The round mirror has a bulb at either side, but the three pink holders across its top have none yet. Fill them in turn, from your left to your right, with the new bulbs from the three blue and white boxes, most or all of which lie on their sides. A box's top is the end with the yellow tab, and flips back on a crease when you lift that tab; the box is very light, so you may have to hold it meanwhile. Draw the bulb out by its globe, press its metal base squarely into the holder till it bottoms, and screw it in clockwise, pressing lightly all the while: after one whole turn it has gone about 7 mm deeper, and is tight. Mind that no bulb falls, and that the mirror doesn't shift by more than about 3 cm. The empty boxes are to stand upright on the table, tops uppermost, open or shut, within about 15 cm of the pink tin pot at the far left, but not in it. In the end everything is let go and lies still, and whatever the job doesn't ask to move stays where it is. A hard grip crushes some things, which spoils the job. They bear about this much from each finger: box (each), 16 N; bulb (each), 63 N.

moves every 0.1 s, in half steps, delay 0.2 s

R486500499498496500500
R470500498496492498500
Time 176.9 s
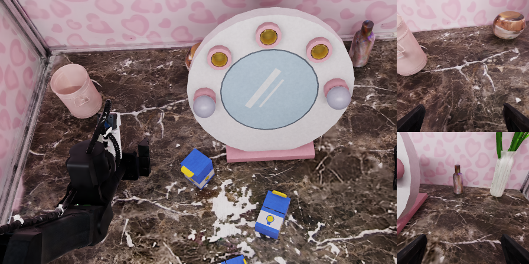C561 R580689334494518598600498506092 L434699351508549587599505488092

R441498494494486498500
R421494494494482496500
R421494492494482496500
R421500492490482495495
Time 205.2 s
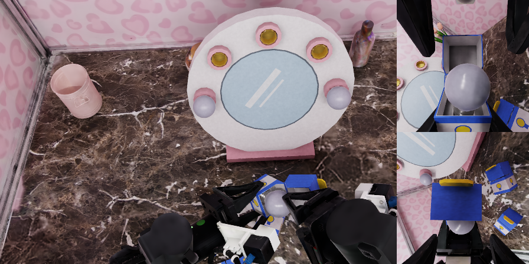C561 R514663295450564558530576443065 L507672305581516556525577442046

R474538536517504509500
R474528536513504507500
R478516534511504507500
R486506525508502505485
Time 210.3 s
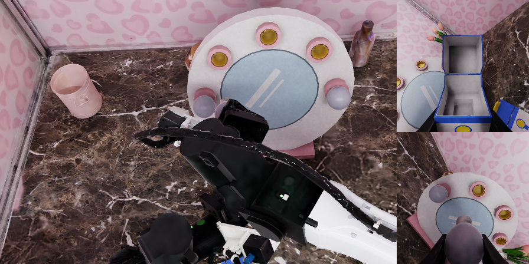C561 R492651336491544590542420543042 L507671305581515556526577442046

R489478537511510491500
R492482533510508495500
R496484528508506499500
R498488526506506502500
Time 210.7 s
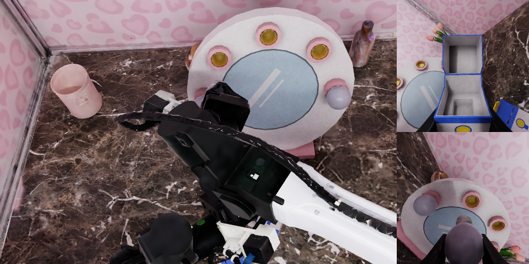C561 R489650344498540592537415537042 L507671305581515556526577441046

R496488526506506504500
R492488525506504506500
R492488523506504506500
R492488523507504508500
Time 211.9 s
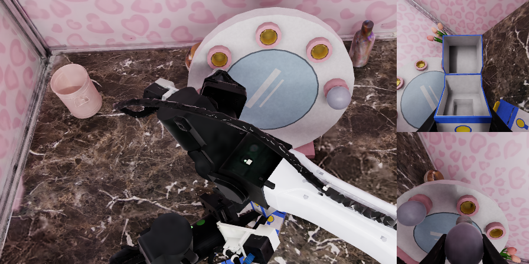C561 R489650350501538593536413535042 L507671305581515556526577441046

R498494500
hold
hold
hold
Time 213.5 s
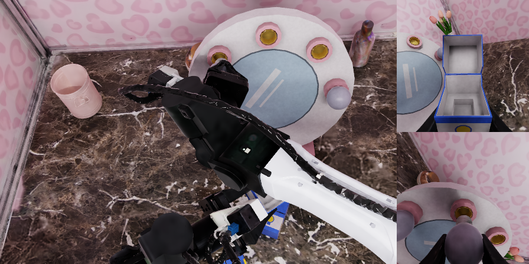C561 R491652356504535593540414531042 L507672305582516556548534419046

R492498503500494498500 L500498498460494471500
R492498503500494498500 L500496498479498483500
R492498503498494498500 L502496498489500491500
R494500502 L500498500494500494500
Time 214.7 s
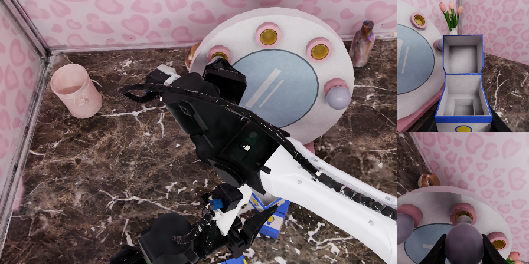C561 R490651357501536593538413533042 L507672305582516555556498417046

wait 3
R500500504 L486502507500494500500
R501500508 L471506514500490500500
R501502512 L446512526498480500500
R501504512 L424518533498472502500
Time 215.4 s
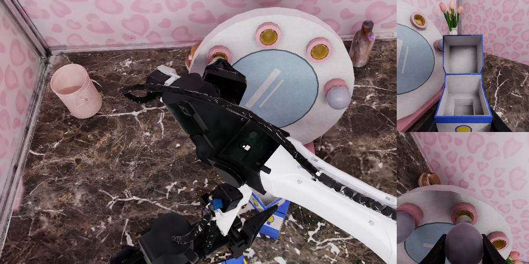C561 R490652357502536593538413533042 L507672305582516556557498418046

R501506512 L414520538496468502500
R499506510 L413526542494466502500
R499504510 L411534542492464505500
R499504510 L411538540490464505500
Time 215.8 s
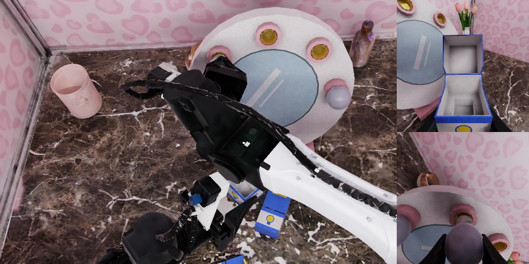C561 R490652358502536593538413533042 L496673310575515565566498425046

R499502508 L430532529492472505500
R499506508 L428528533492472503500
R499510508498500502500 L424530535492472503500
R501516508 L415534540492468505500
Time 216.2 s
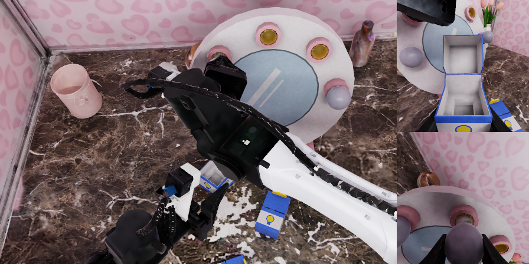C561 R490653359502537593538414533042 L485676317563517576577497436046

R500516506 L434528527494476502500
R500520502494500500500 L436526529494476502500
R500524502492500501500 L432522535494474502500
R500530500492500501500 L421522544494470500500
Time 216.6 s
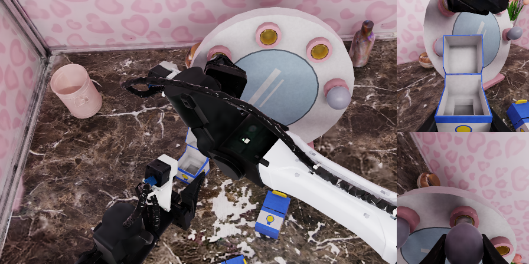C561 R490653360502537593538414533042 L473679323551520584585497448046

R500530500492500501500 L440520532496478500500
R500530500491496491500 L440518532496478500500
R500530502493492480500 L438514536498478500500
R502530504492488470500 L425516545498474500500
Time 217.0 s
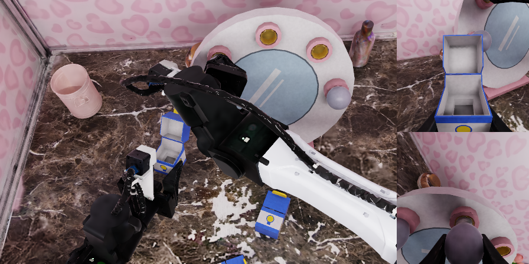C561 R490653360502537593539414534042 L462682330538523590592497462046

R502532504492488472500 L444510536498480500500
R502532504492488469500 L451500540502482498500
R502532506494486466500 L451492550504480498500
R502532506493486462500 L436496561504474498500
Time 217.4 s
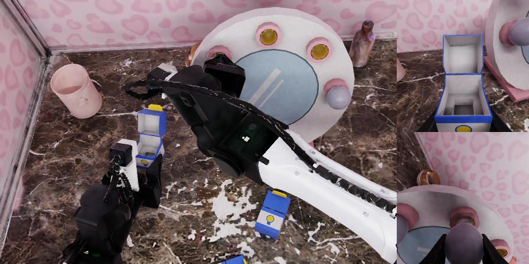C561 R490653360501537593530412535042 L450687336525527593597497475046

R502532506494488468500 L453496545504478498500
R502532506492480448500 L464494555504476500500
R502532506493470428500 L471494568504472500500
R503532508494462410500 L464500587504466500500
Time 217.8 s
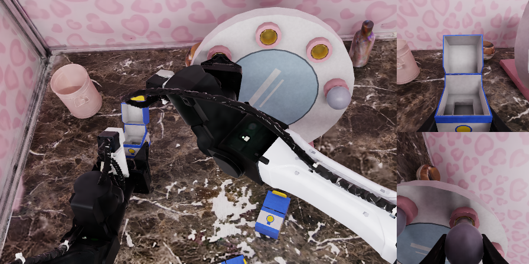C561 R490653360501538593516409537042 L443688343515528595599497485046

R503532508493470426500 L468498560504472500500
R503532508494476442500 L468500558504468500500
R503534510495482452500 L469500566504466500500
R503534510495482456500 L470506586502460500500
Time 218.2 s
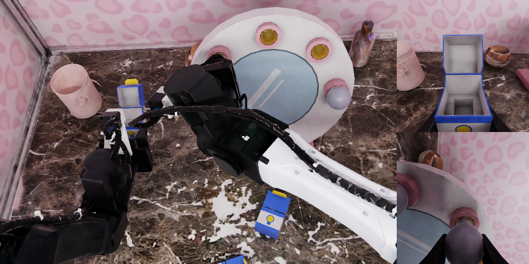C561 R490653360501538593481409537042 L440690354504528596600498496046

R503534510493486464500 L473508566500466500500
R503534510494480448500 L474512560500466502500
R503534510493472432500 L472520562496464502500
R503534510494464414500 L471528576494462502500
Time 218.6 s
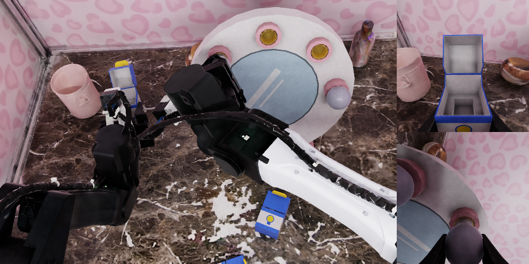C561 R490653361501538593462414535042 L437689367489525596599498511046

R503532508493470426500 L474528556492468503500
R503532508494490474500 L474530552490466503500
R500532506493510521500 L472534556490464503500
R500532506494524555500 L473538572490462503500
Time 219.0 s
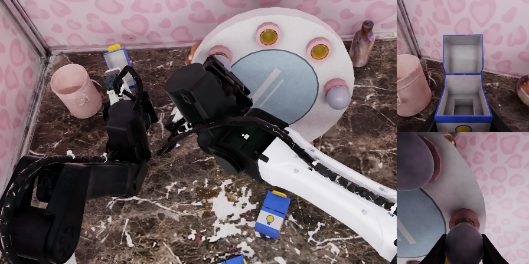C561 R491653361500538593435430529042 L434690379476524594597498526046

R502532506494524553500 L476540552488468503500
R502532506495532571500 L473546546486468505500
R500532506496538584500 L469548548486466505500
R500532506494540589500 L470550554488468505500
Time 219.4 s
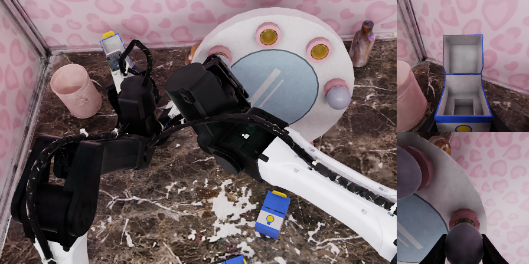C561 R490653361500538593453419534042 L432691392463524590592497539046

R500532506496546607500 L465564545486474505500
R500532506495552621500 L462574533486480505500
R500532506495542595500 L463564519488484503500
R500532506495546605500 L468556506490488503500
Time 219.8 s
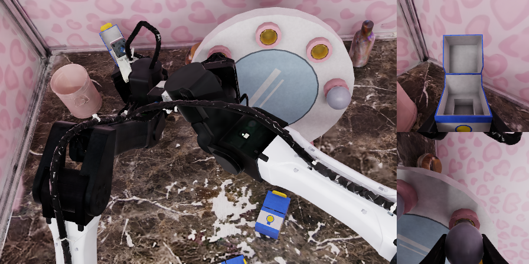C561 R490653361501538593500407538042 L430695402453524585587498548046

R500532506496552617500 L478546498492490503500
R500532506496560635500 L484544499494492502500
R500532506496562645500 L486548501496492502500
R500532504496564649500 L484550501496492502500
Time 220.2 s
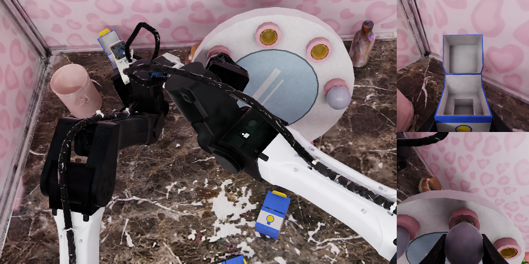C561 R490654361501538592556423531042 L427702404451526583586500551046

R498532504496564649500 L484546501496492502500
R498532504496548611500 L484532501498492502500
R498532504496548613500 L484518499500492502500
R498532504495552621500 L486510499500492500500
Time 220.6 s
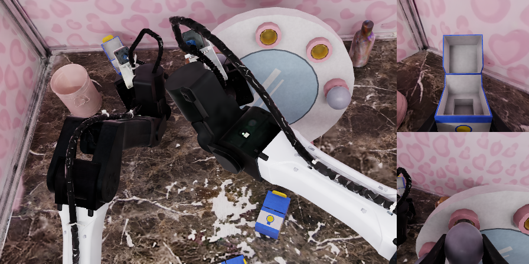C561 R489653362502539592597479507042 L427708405450528582586502551046

R498532504496558637500 L486510497500492502500
R498532504496562645500 L486512497498492502500
R498532504496564649500 L486512495498492502500
R498532504495566651500 L488514495498494502500
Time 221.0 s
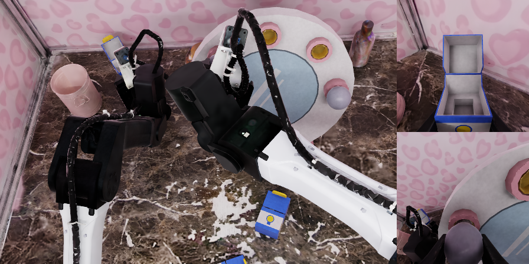C561 R489653362502540592591537482042 L427708405450527582586501552046

R498532504495566653500 L490512497
R498530504495566653500 L496508498
R498524504498546610500
R496518502501528566500
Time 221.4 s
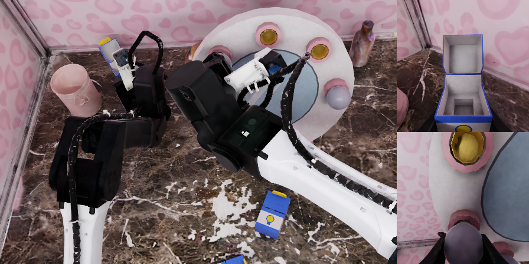C561 R489652362501540592533586462042 L425710405448527581584502554046

R496512502502512532500
R498506504503506516500
R498500504507502508500
R498498504506502506500
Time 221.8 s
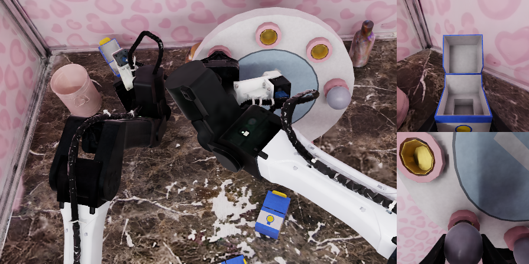C561 R489652363501540592495591460042 L425710405447527581584502554046

R498498504506502504500
R498498504504500504500
R498498504504500504500
R496500504504500504500
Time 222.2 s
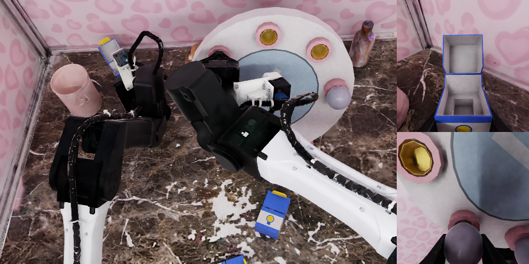C561 R489652363501540592494592460042 L425710405447527581584502554046

R498500504504500504500
R498498504504500504500
R498498504
R498498504
R498498504
hold
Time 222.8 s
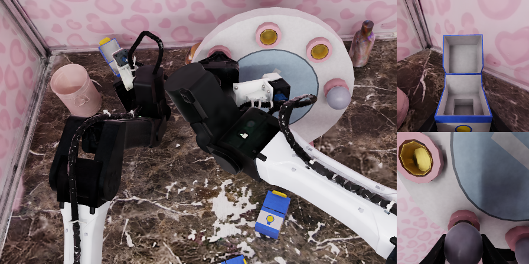C561 R489652363502539592493592462042 L425710405447527581584502554046

hold
hold
hold
R500498502502498502535
R500498502502500502535
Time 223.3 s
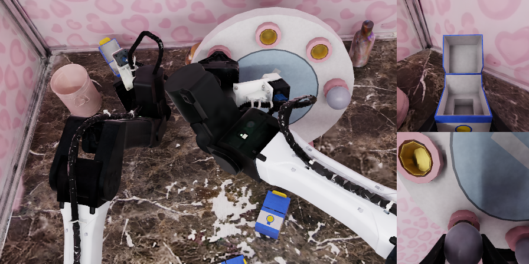C561 R489652363502538592493592462042 L425710405447527581584502554046

R502500500500500498520
R504504494498500494500
R503506492495500492500
R503506492496500494500
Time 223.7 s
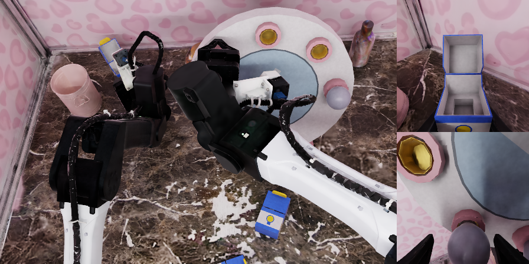C561 R489651364500536593489593464075 L425710405447527581584502554046

R503506492496484450500 L500492500
R506504494497468406500 L500484500
R506502496497454372500 L500480500498500500514
R506502498498448354500 L500478500498500500508
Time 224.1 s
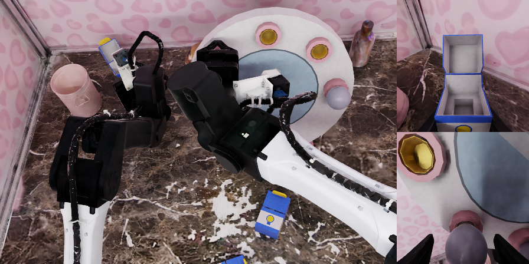C561 R489652364500537593501593463075 L425710405447527581584502554046

R506500496497444346500 L500472502502500498512
R506498498499442342500 L500464504506500498507
R506498498499440340500 L508452493508500497506
R506496498499440340500 L517442483508500497500
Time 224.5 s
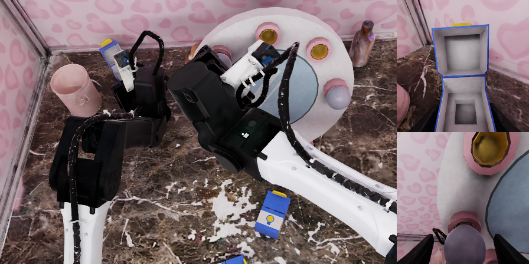C561 R489653363501538593566569471075 L425712404447530579584505554061

R504496496499440340500 L528430466508500497500
R504494496499440340500 L535412453508500497500
R504494498501440340500 L545396451501500490505
R504492498501440340500 L545386453493498482505
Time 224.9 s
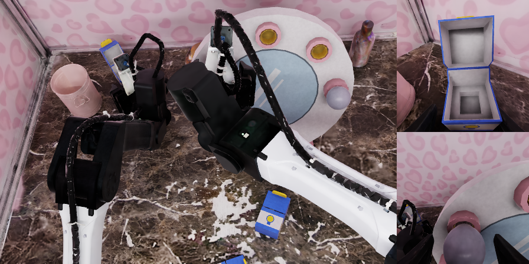C561 R489654363502537593600501497075 L426712400447532579584507554064

R504492498501440342492 L535390455488496479505
R504490498501440342492 L525406454482494477500
R504490498502458388482 L516438467487496483500
R504490498501474432486 L512460477491498489500
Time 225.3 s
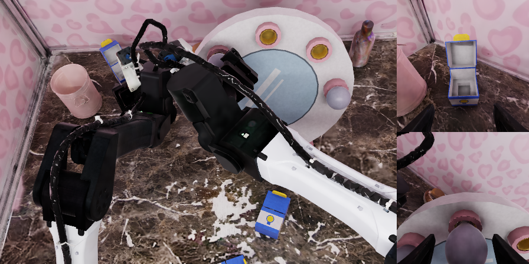C561 R490655363502537593568431526070 L432701394449539577584505554070

R504490498502488468492 L511472483497500492500
R504488498503496486500 L511466491502502494500
R504488498 L514458499508504495500
R504488498 L514454501510504495500
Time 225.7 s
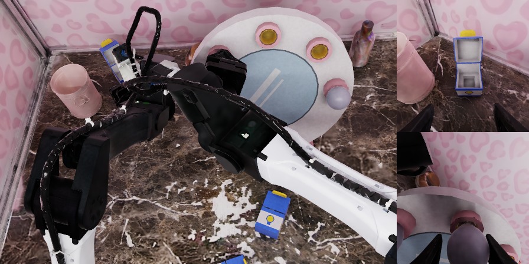C561 R490655363502537593533412534054 L432700390449547572583506556071

R504488498502502502482 L512452503510502495500
R502488500502502504482 L506460502508502495500
R502492506502502504490 L502478502
R501500510502500504494
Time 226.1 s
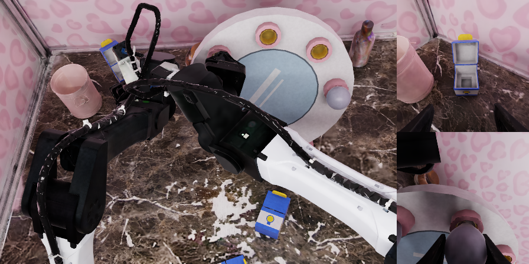C561 R491655363502536593530411534044 L434696390450547573584503555071

R501500510501518548494 L498508500
R499500508503534592494 L498508500
R497500508503548630504 L498506500
R497502508504556648500 L498506500
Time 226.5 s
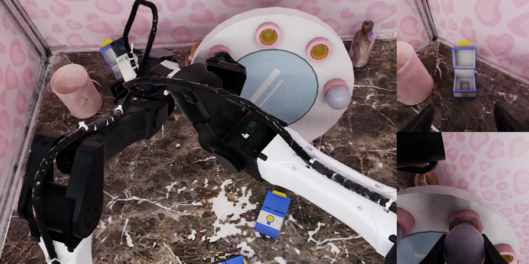C561 R491655363502536593538414533042 L434693390451546574584502554071

R497500508503560658500 L498506500
R499502508504564664500 L500506500
R499502510504566668500 L500506500
R501502510504568670500 L500506500
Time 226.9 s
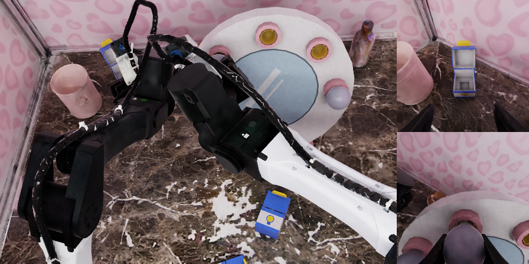C561 R489655363501537593588456516042 L434693390451546574584502554071

R503502510504568670500 L500506500
R503504510502568670500 L500506500
R505504510502568668500 L500506500
R505506510502568668500 L500506500
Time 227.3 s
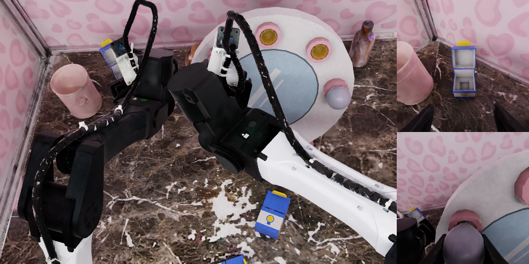C561 R488654363500538593594531487042 L434693390451546574584502554071

R505508510500568666500 L500506500
R505510510500568664500 L500506500
R507508510500550620500 L498506500
R507508508500534578500 L500506500
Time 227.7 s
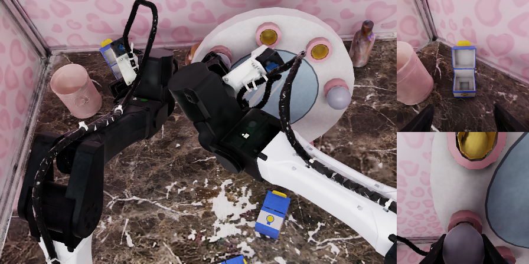C561 R488653364499538593539586466042 L434693390451546574584502554071

R506508502499522546535 L500506500
R506504496498516532535 L500506500
R505500482499510518521 L500504500
R506494468499506508500
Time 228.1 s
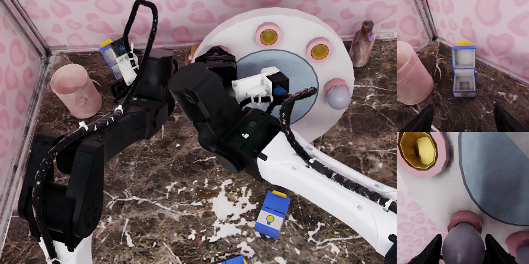C561 R488653364499537593499593463065 L434693390451546574584502554071

R509488459498504504500
R503476454
R501478458
R501486464
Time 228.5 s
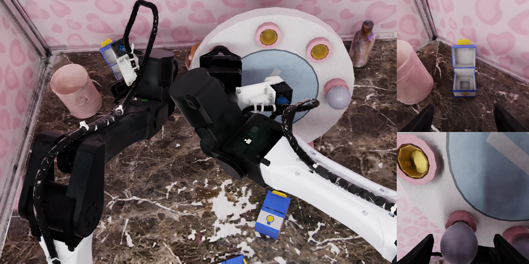C561 R490652361500538593492592463075 L434694390451546574584502554071

R504498472
R504504474498504496500
R504502476498502496500
R504498476
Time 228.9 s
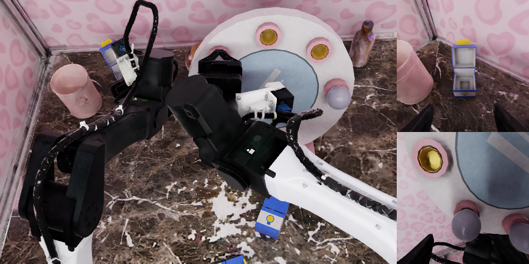C561 R489649356499537593491593464075 L434694390451546574584502554071

R504494476
R505496480
R503500486
R503504490
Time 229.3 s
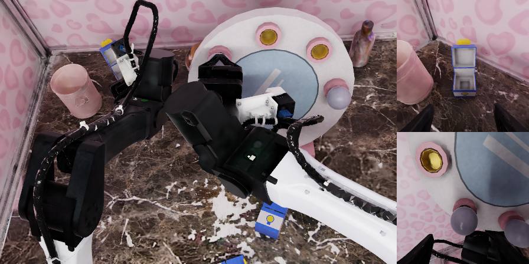C561 R489648353499537593491593464075 L434694390451546574584502554071

R501506492
R501506492
R501506492
R502504494
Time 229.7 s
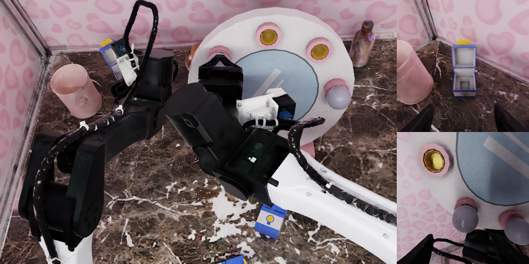C561 R490648353500536593491593464075 L434694390451546574584502554071

R502502496
hold
hold
hold
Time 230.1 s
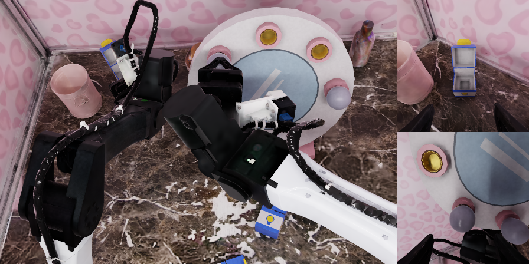C561 R490649352500537593492592463075 L434694390451546574584502554071

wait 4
R498500500499484456500
R498500500500466410500
R498498500499452374500
R498498502500444354500
